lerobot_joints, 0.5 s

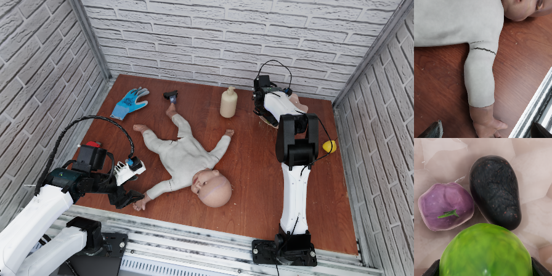R joints 7 134 110 -44 29 52, 541 -326 63, 36 -45 -81, -78 -63 0, 67. L joints -9 47 31 -49 32 40, 162 183 117, 24 -59 -77, -86 -50 11, 73. Camera -118 -47 846, 56 1 -83, 4 -100 2
{"right_j1.pos": 6.8, "right_j2.pos": 134.3, "right_j3.pos": 109.9, "right_j4.pos": -43.6, "right_j5.pos": 29.0, "right_j6.pos": 51.5, "right_grip.pos": 75, "left_j1.pos": -9.4, "left_j2.pos": 47.1, "left_j3.pos": 30.5, "left_j4.pos": -49.4, "left_j5.pos": 32.4, "left_j6.pos": 40.1, "left_grip.pos": 82}

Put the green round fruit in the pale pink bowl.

{"right_j1.pos": 6.9, "right_j2.pos": 134.6, "right_j3.pos": 109.8, "right_j4.pos": -44.6, "right_j5.pos": 29.6, "right_j6.pos": 51.9, "right_grip.pos": 68, "left_j1.pos": -9.4, "left_j2.pos": 47.1, "left_j3.pos": 30.5, "left_j4.pos": -49.4, "left_j5.pos": 32.4, "left_j6.pos": 40.1, "left_grip.pos": 81}
